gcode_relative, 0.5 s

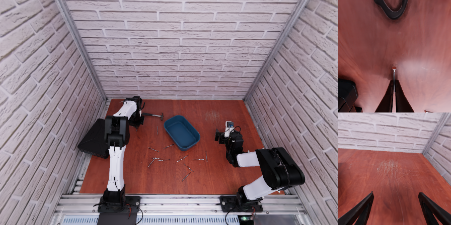R 386 -297 91, 93 -9 -36, -6 -99 10, 89. L 462 279 19, -2 7 -100, -6 -100 -6, 2. Camera -115 71 882, 64 -1 -77, -1 -100 1

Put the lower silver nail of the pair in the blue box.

T2 G91 G1 X-15.4 Y-103.7 Z76.1 A-6.1 B-7.7 C-5.3 S0.0
